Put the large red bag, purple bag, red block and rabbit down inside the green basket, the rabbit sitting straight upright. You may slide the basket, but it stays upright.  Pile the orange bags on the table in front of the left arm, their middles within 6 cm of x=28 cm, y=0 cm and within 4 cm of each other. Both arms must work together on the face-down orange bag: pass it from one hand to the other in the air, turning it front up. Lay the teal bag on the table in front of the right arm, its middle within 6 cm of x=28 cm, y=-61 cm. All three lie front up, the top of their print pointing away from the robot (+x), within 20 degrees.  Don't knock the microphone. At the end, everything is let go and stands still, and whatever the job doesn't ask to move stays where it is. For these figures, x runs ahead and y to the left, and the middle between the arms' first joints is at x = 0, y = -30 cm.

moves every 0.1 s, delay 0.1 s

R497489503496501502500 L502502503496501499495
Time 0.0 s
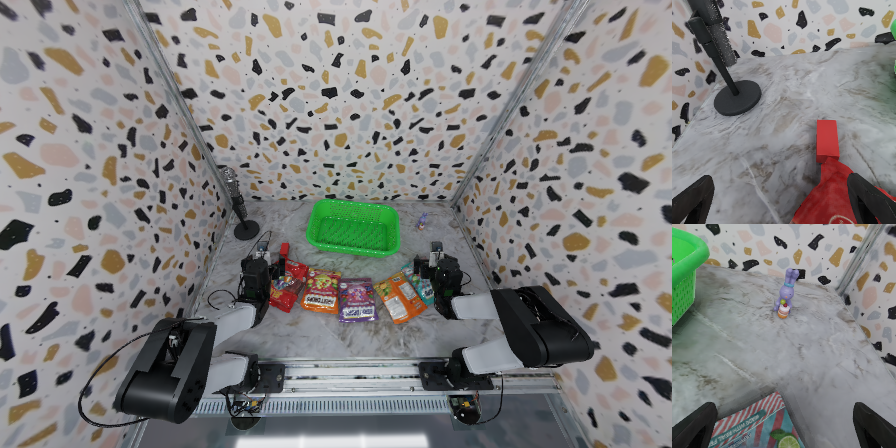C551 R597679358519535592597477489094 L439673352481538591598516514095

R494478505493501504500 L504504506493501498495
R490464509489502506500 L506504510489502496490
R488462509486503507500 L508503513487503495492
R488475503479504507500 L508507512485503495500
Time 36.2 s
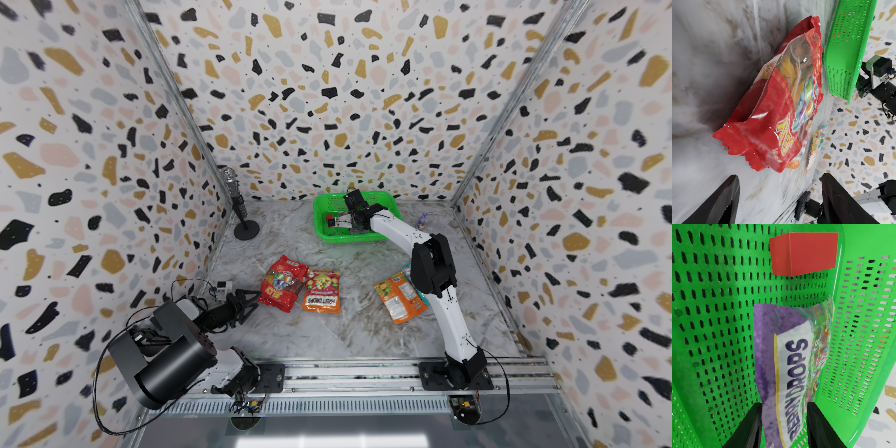C551 R523679400494580560492439579029 L438684316566547558534412533059

hold
hold
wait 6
R500495495499500500506
R500489491499500500506
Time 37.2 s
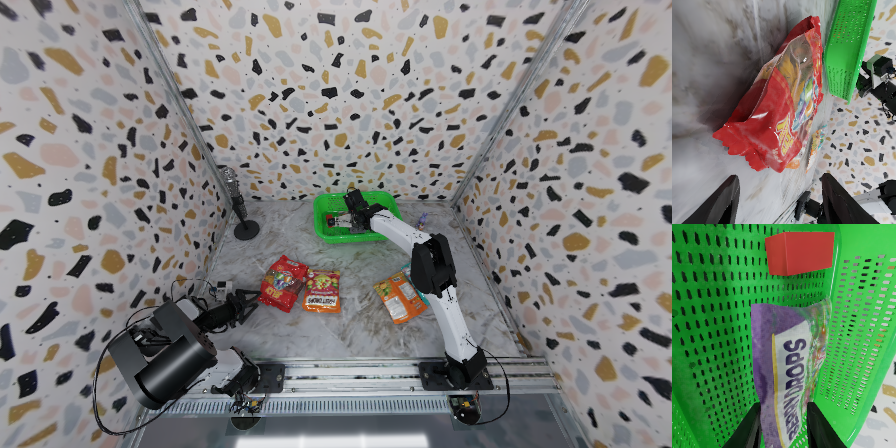C551 R523679400494579561492439579032 L438684316566547558534412533059

R501476485502500500515
R503462478505500500512
R503456479507500501507
R497439481513499504514
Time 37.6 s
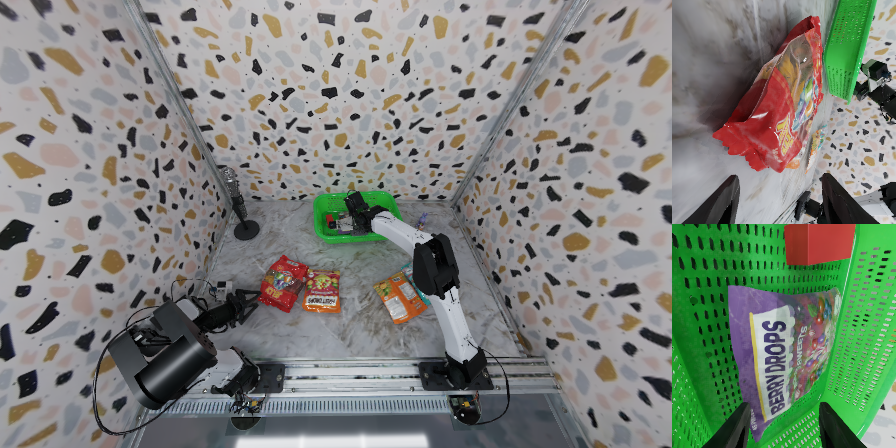C551 R526678395496580560491440579047 L438684316566547558534412533059

R494436482516499505513
R495441479516499504507
R491443479513498506500
R488443479509497508500
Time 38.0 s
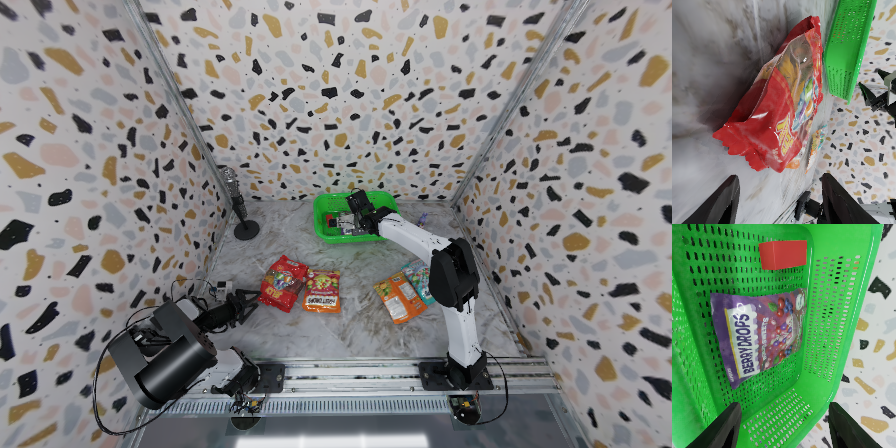C551 R524663390493571570492430571059 L438684316566547558534412533059

R487444478506496509500
R485448473504495510500
R483451468502494511500
R482456466501493510500
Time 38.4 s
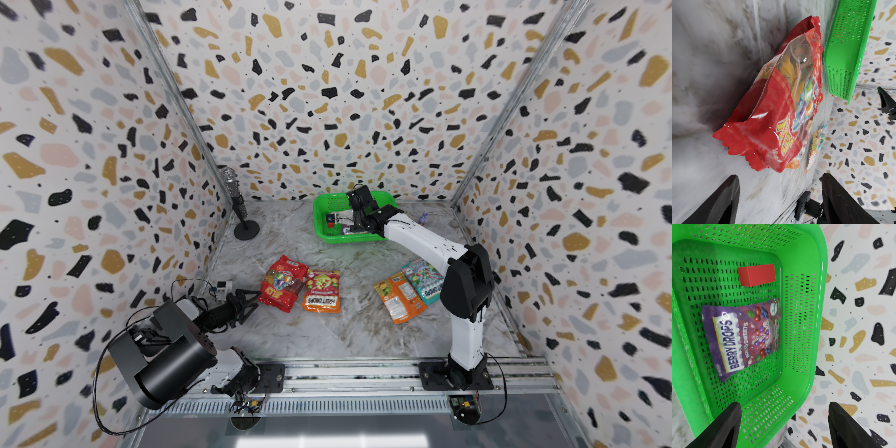C551 R520649385485565574495424565059 L438684316566547558534412533059

R480463462500492510500
R478471458499492510500
R480478459499493510500
R478482457499493510500
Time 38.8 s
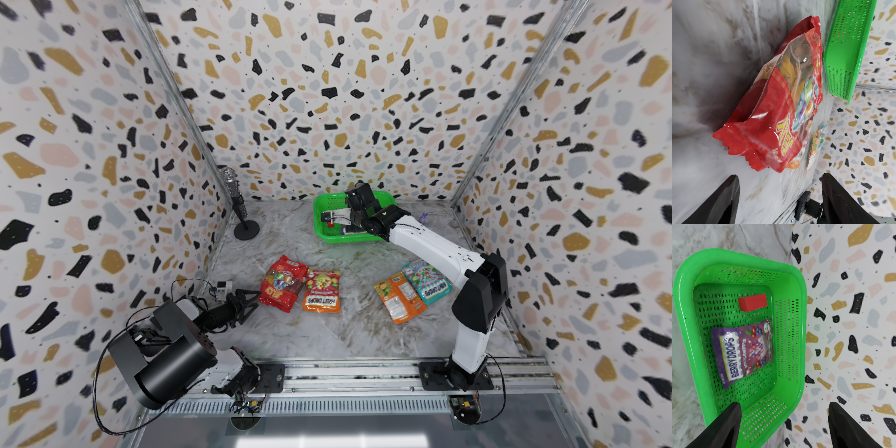C551 R514641377476562574497423564059 L438684316566547558534412533059

R477483456500494511500
R476482458501494512500
R474482457502494513500
R474482459503494513500
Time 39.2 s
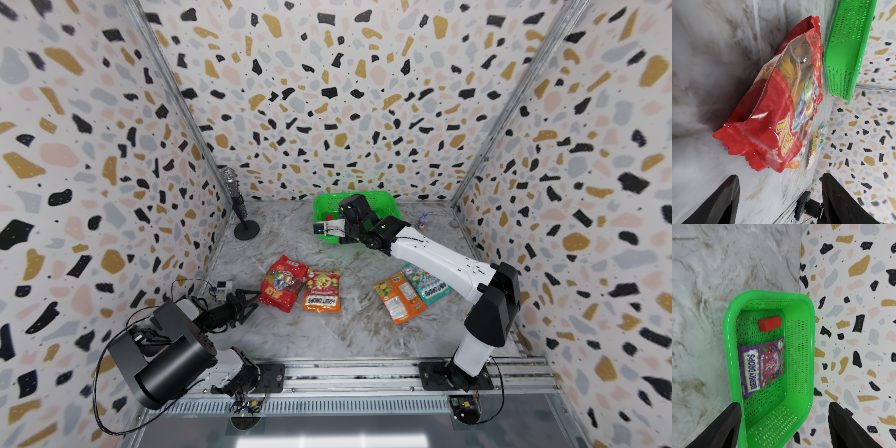C551 R506640363466561571498424565059 L438684316566547558534412533059

R474483459503494514500
R473486459503494514500
R474489459503495515500
R477489463503495514500
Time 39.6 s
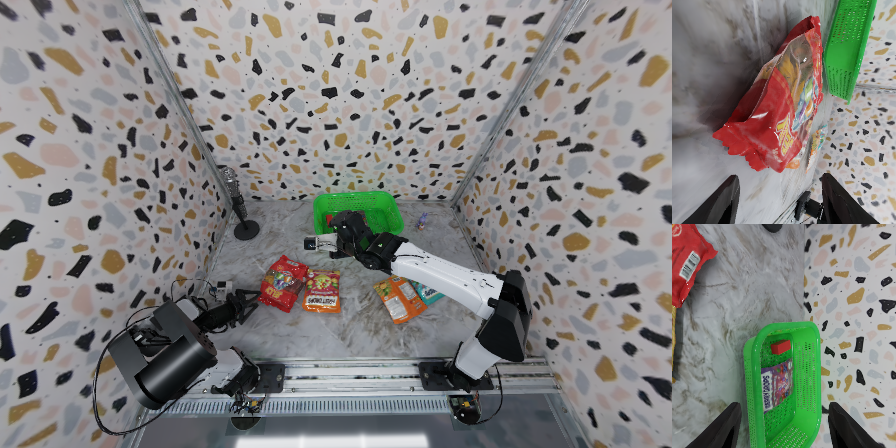C551 R498641352457558569500423564059 L438684316566547558534412533059

R479494466503496514505
R480497468504496515505
R483497473504496515500
R483502475504496515511 L500505500
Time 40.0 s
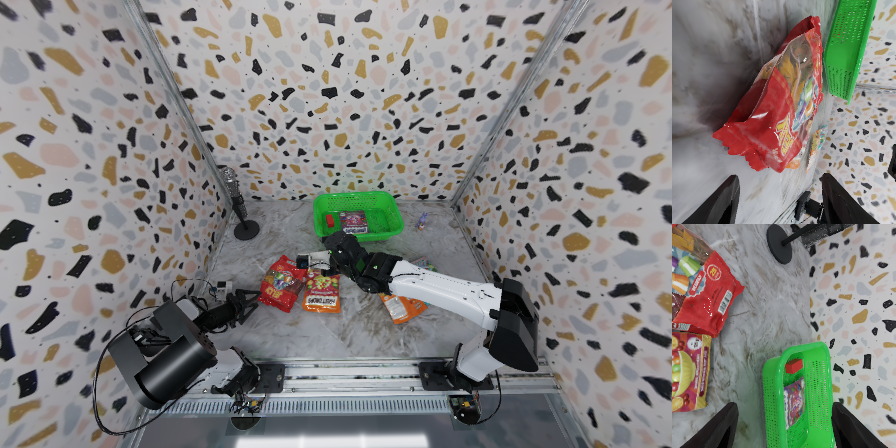C551 R491648340448554566502423564064 L438684316566547558534412533059

R483504477504496517510 L501510501
R484504479504496516506 L501513501
R484508480504495516511 L501517501
R484510483504495517510 L500519502
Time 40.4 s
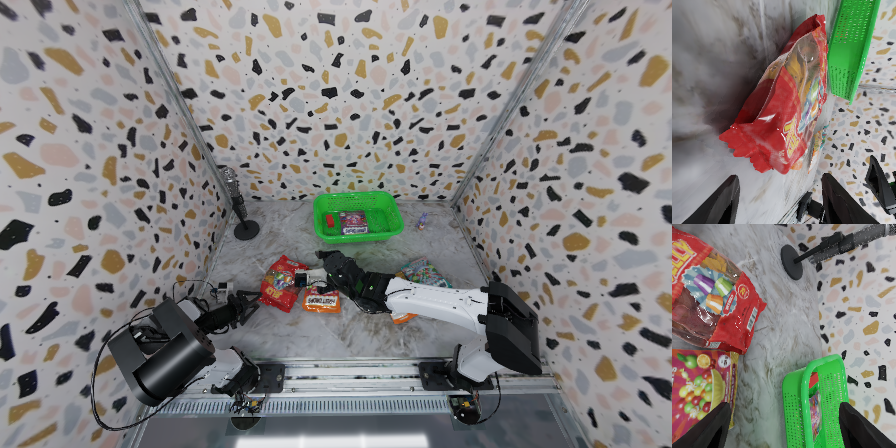C551 R487656333441548565506423563079 L438687316566547558534412533059

R484516484504495516505 L500520503
R486513487503495513500 L500515503
R486510488502495511511 L499511503
R487503489502495512511 L499508503
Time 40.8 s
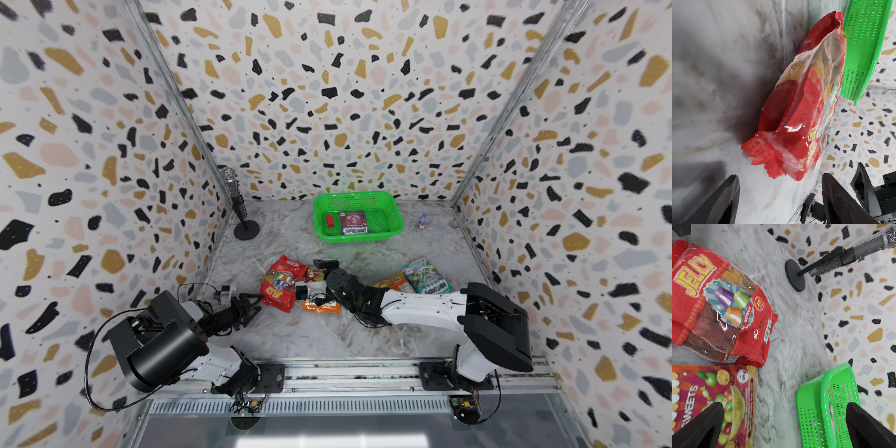C551 R485664330436542564510422561086 L439691316566547558534412533059

R488504489502495511506 L500508502
R490508488501495509500 L501507501
R492507489500496507500 L501506501
R492503490500496507500 L501505500
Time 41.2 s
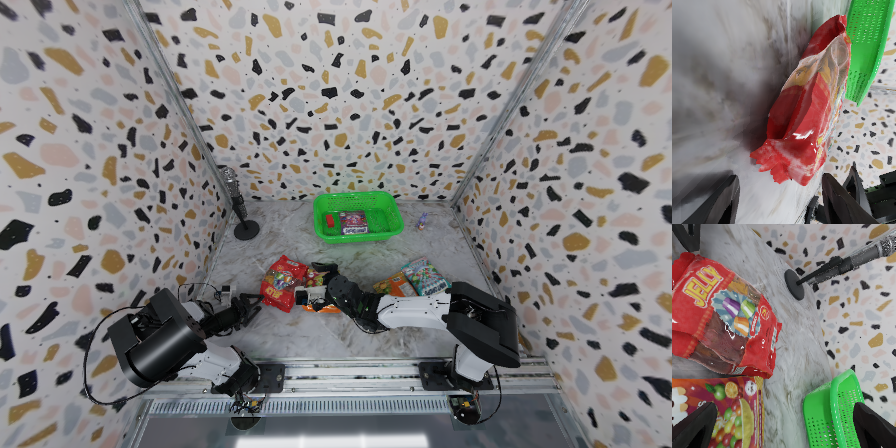C551 R483668328432536563514421560094 L438693317565547559534412532059

R493501490500496506500 L501506500
R494503490500496505500 L502507499
R495506490500496504500 L501507499
R495507490500497504500 L501508499
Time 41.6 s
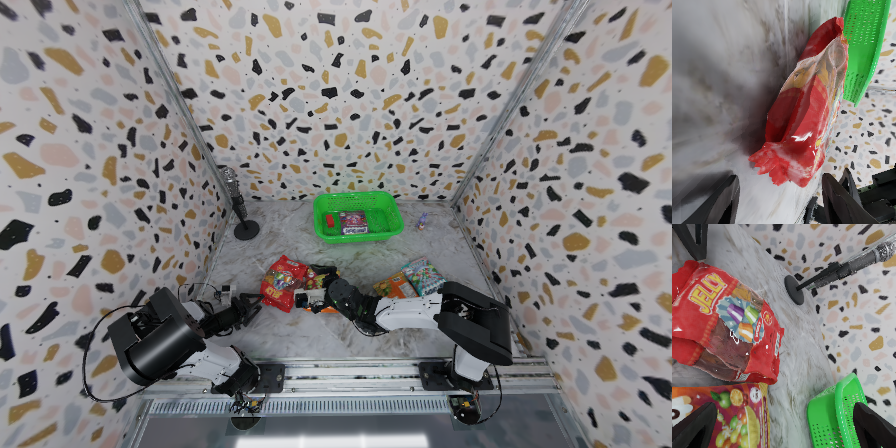C551 R481669328429533563516421560094 L438693317566546560533411531059

R496504491500497504500 L501508498
R497501492499497503500 L501508498
R497498493499498503500 L501508497
R498498494499498502500 L501508498
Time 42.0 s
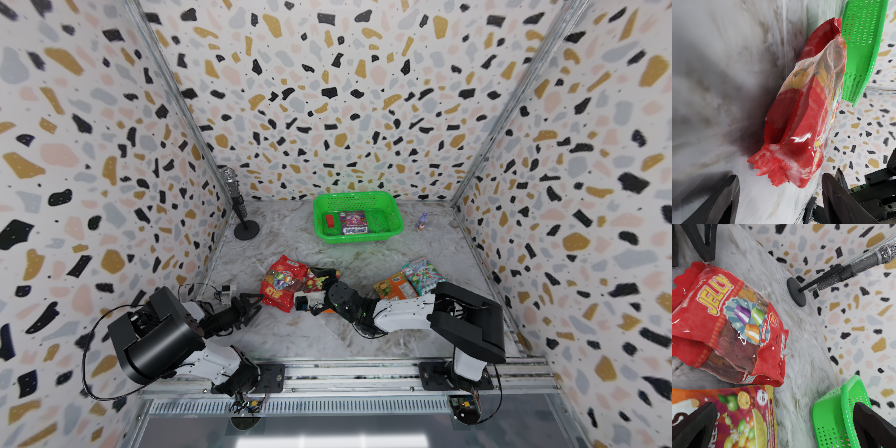C551 R481671327429532562517422560094 L438692317566545561533411531059

R498498494499498502500 L501508497497500501500
R498498493499498502500 L501507497497500501500
R498498494 L500507497497500502500
R499499495 L500507496497500502500
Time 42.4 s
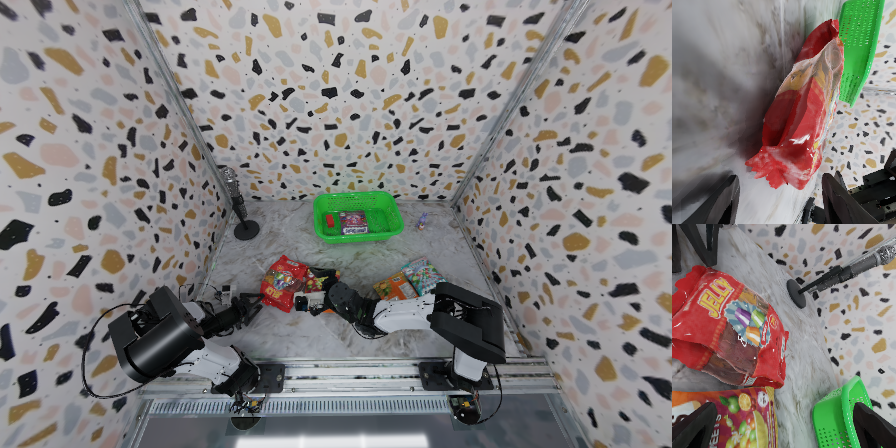C551 R481671326428532562517422560094 L439692318566543561531410530059

R500498498 L500507496496500502500
R500497500 L500507496496501502500
R500497500 L500507496496501502500
R500497500 L500507496496501502500
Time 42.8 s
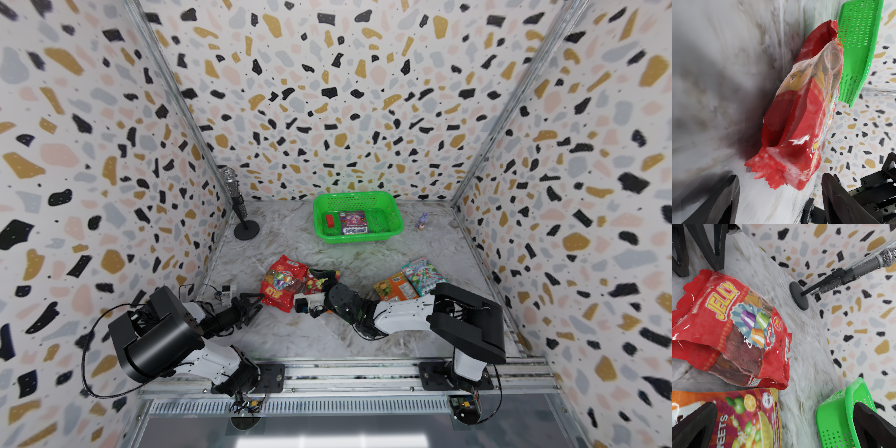C551 R480671325427532561517423561094 L439692318566543562531410530059

R500497501 L500507496496501502500
R500497501 L500507496496501502500
R500497501 L500507496496501502500
R500497500 L500507496496501502500
R500497501 L500507496496501503500
R500497501 L500507496496501503500
R500497501 L501504497496501502500
R500497500 L501500497496501502500
R500497501 L506500502496501503500
L510500507496501503500
L513500512497500502500
L511500515498498500500
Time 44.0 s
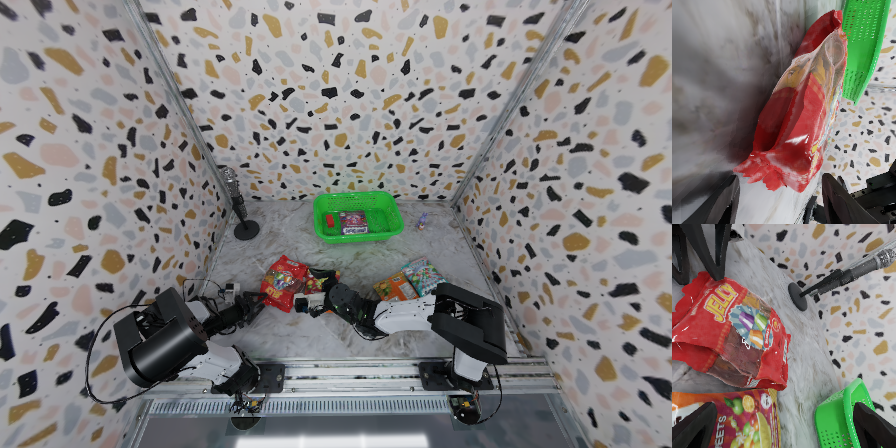C551 R480671325427531561517422561094 L442693319567546559534411531059

L506491515499497500500
L503482514499496500500
L501472513501497499500
L501461514504498496500
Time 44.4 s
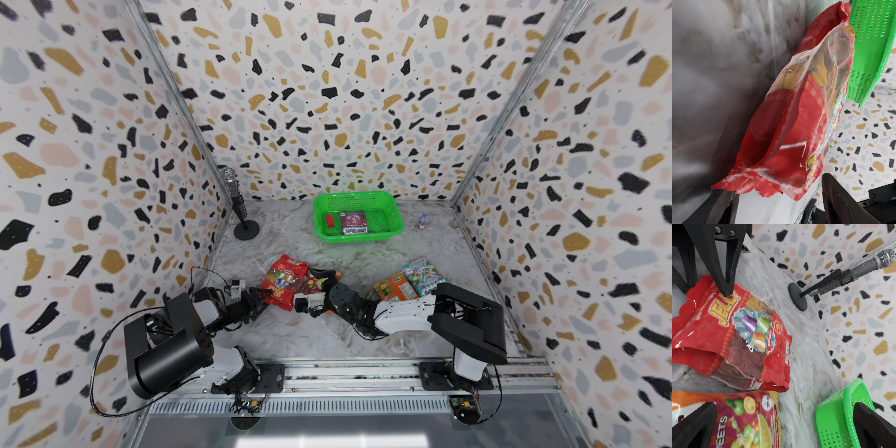C551 R480671325427531561517422561094 L445692321565550557535413535059

L503453517507499492500
L504448520509500491500
L506446522512500489500
L507444522514501486500
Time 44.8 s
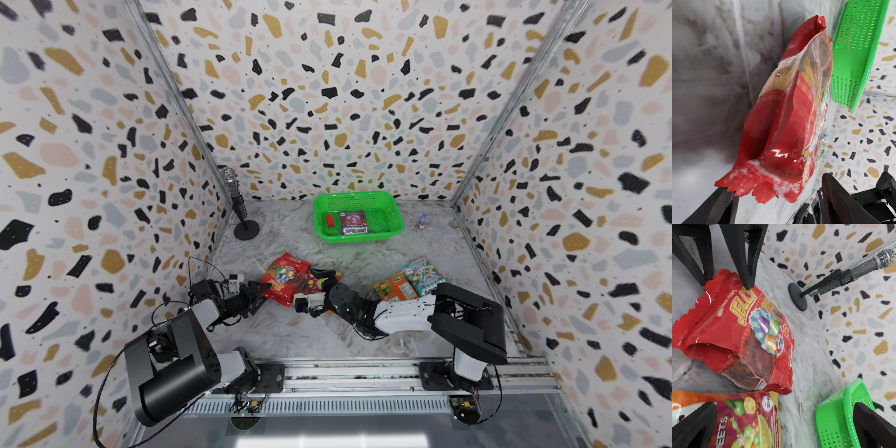C551 R480671325427531561517422561094 L445685325564550559534413536059

L508442523517502484500
L508438526520503483500
L507445522519503487500
L505454516517504491500
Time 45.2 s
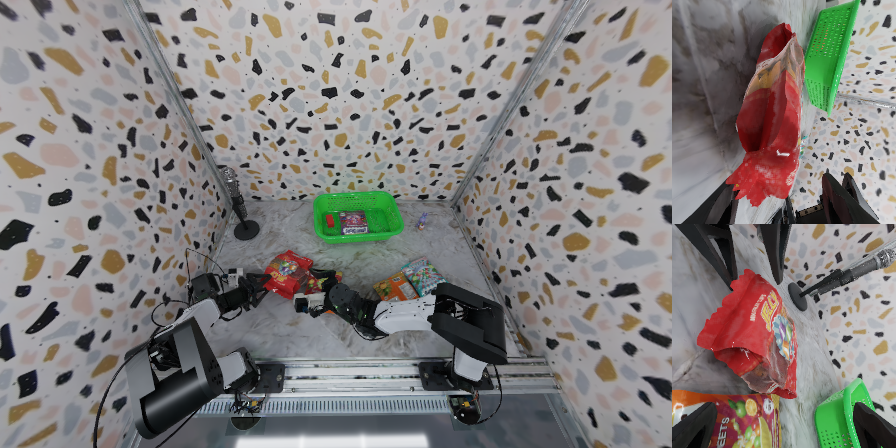C551 R480671325427531561517422561094 L446677329567540563523409534059

L504463510514505494500
L504470506512505495500
L504472505512505497500
L503472505512505497500
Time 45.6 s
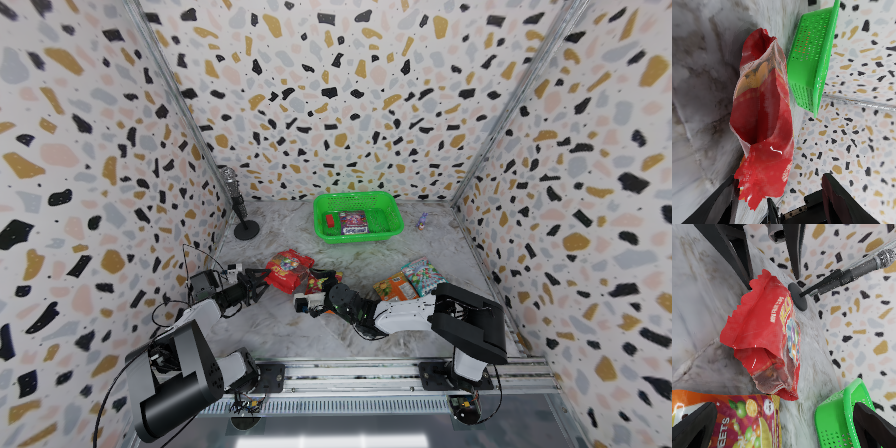C551 R480671325427531561517422561094 L446674332568534565519406530059

L503475504511505498500
L503480503509504498500
L502488501505503499500
L502495499
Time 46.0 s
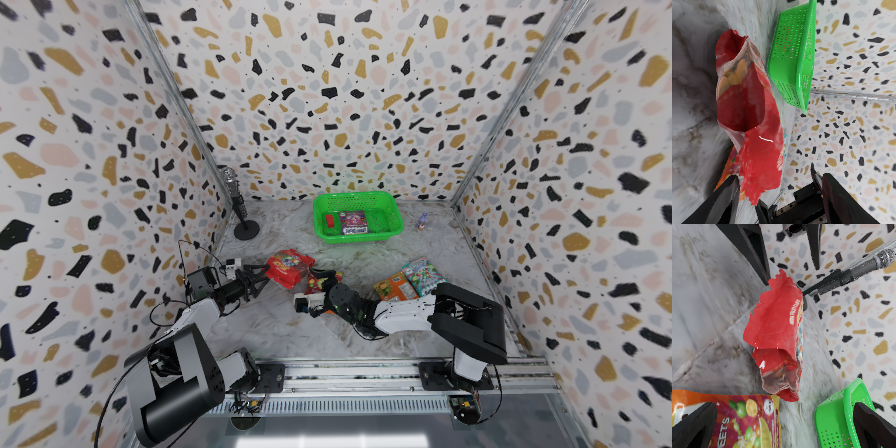C551 R480671325427531561517422561094 L447668333570528566518404521059

hold
L501502498
L500503498
L500503499
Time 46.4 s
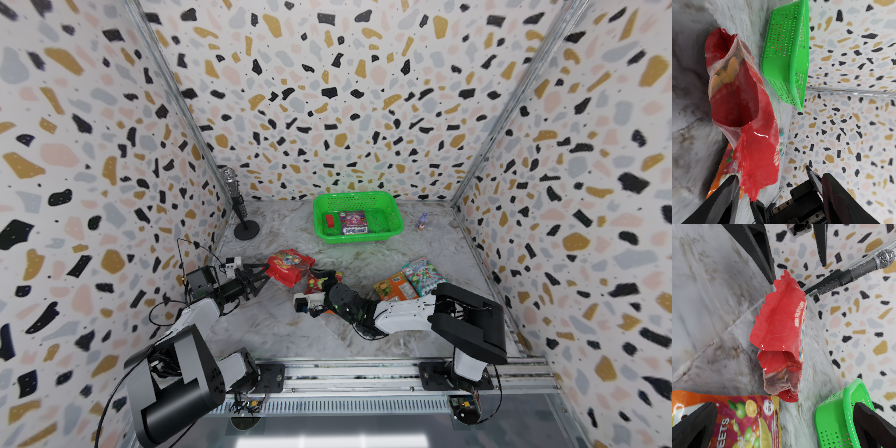C551 R480671325427531561517422561094 L447666333571526565518403519059

L500503499
L500503500
L499502500
L499502500
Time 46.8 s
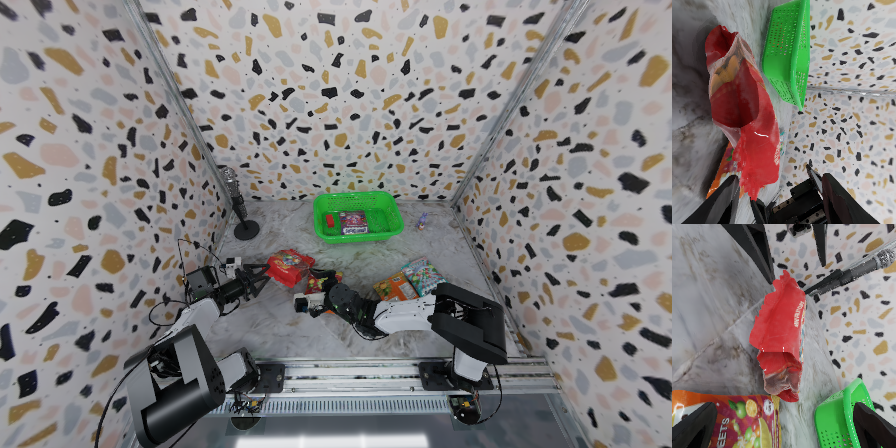C551 R480671325427531561517422561094 L447666333571526565518403519059

L499502500
L499502501
hold
R495503504
R490505508501499500500
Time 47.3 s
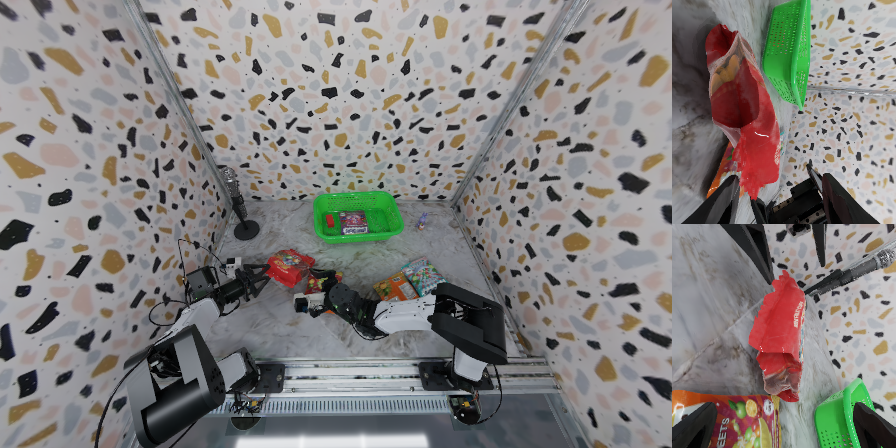C551 R480670325427531561517422561094 L447667333572526565518404519059

R482510514
R477520517501499498500
R477525521501500498500
R477523522502501499500
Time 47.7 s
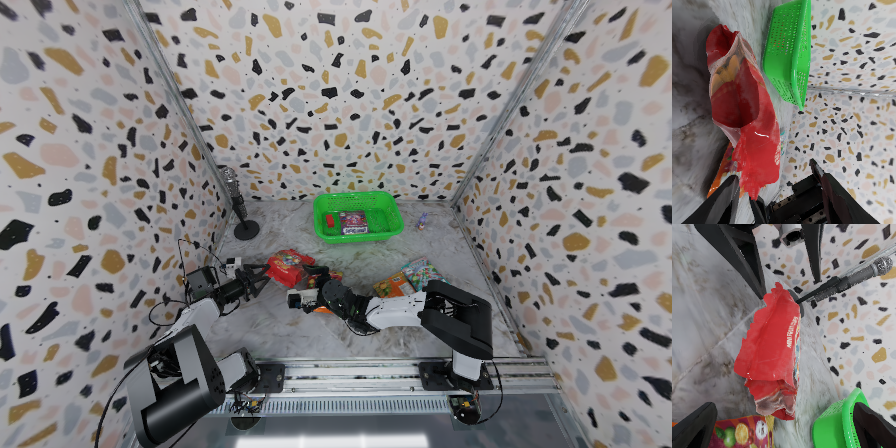C551 R474670329426529560518422560094 L447667333571526565518404520059

R479519521
R482515519502501501500
R486514516
R492513511
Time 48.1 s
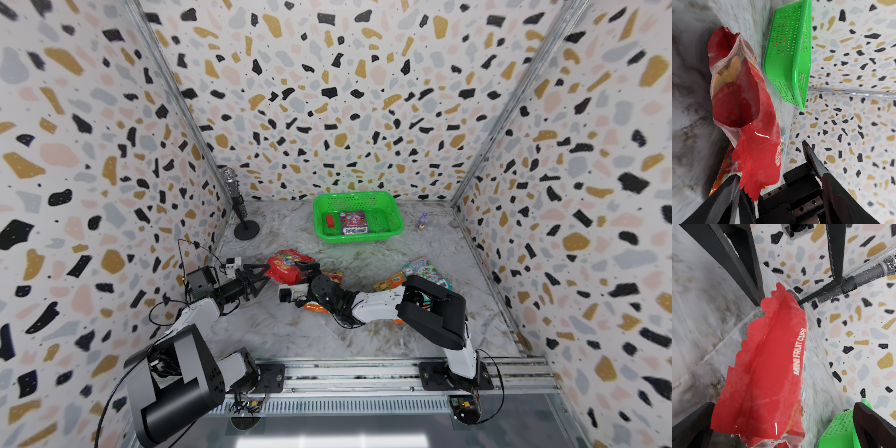C551 R467674334427528562519421558094 L447667333571527565518404520059

R493514510
R494514509501501499500
R493515510
R494517509
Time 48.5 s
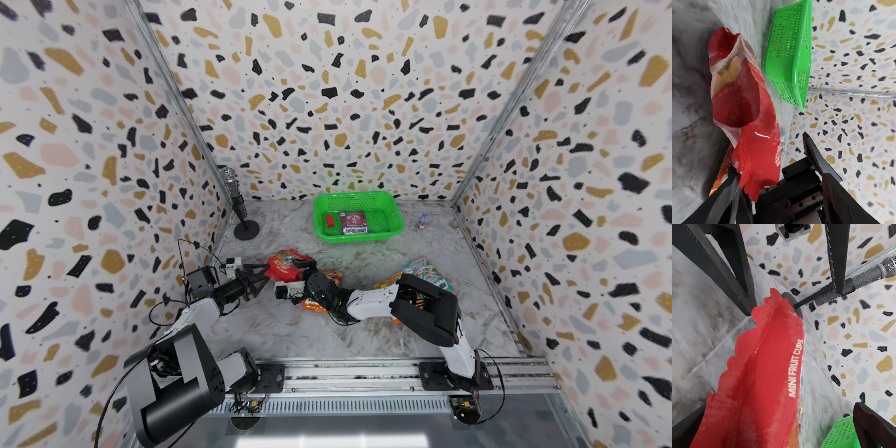C551 R463674337426527562520421558094 L447667333571527565518404520059

R496518509
R496518509500501499500
R497518509
R499518508
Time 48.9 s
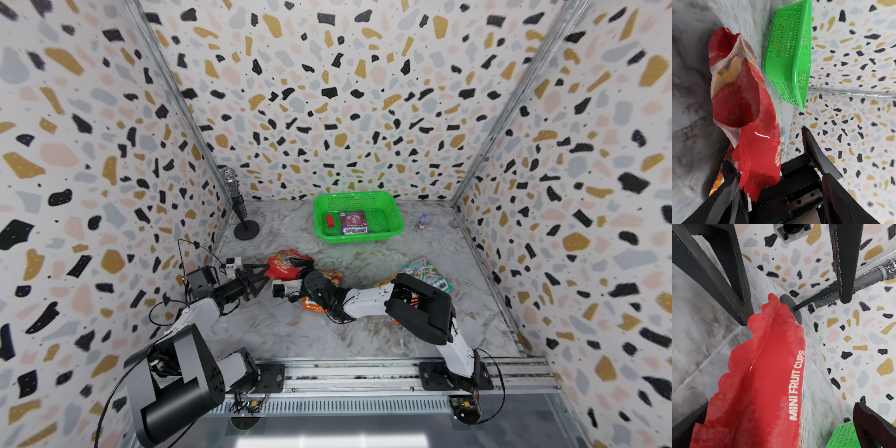C551 R461674338426526562520420557094 L447667333571527565518404520059

R501516506
R502514505500501498486
R502514504500501498486
R502514504500501498492
